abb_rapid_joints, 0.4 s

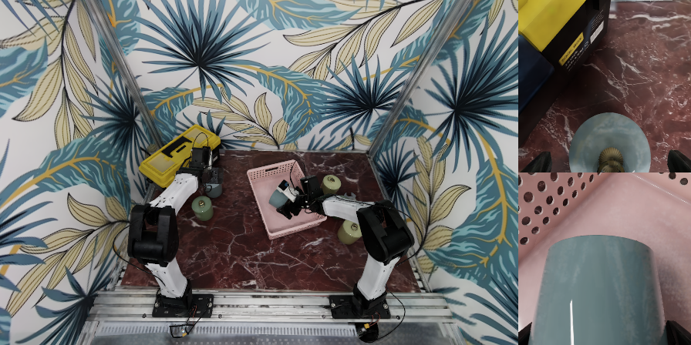R joints 23 107 59 -2 -22 -25, 390 -65 42, 38 58 -72, 83 -56 -1, 89. L joints -7 102 77 -25 -3 -4, 475 263 129, 62 -1 -78, -2 -100 -1, 88. Camera -97 59 880, 62 -1 -79, 0 -100 2
T_ROB_R: MoveAbsJ [23.0,107.0,59.2,-2.0,-22.3,-24.7], vmax, fine, tool0;
T_ROB_R: g_MoveTo 88.5;
T_ROB_L: MoveAbsJ [-6.5,102.1,76.8,-25.0,-3.4,-3.8], vmax, fine, tool0;
T_ROB_L: g_MoveTo 88.4;

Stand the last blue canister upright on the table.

T_ROB_R: MoveAbsJ [23.1,107.1,59.5,-1.7,-22.0,-24.5], vmax, fine, tool0;
T_ROB_R: g_MoveTo 89.4;
T_ROB_L: MoveAbsJ [-6.5,101.8,76.8,-25.3,-3.4,-3.8], vmax, fine, tool0;
T_ROB_L: g_MoveTo 89.4;
